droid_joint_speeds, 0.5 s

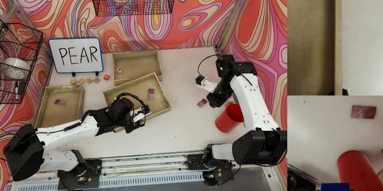R joints -3 77 76 -86 2 -44, 217 -322 189, 5 -3 -100, 65 -76 5, 27. L joints -54 76 40 -14 6 18, 186 13 98, 28 -58 -76, -94 -31 -11, 7. Camera -136 -4 870, 51 -1 -86, -5 -100 -2

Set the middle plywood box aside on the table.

[-0.83, 0.09, 0.02, 0.04, 0.01, -0.36, 1.00, -0.21, 0.02, 0.01, -0.22, -0.70, -0.94, 1.00]
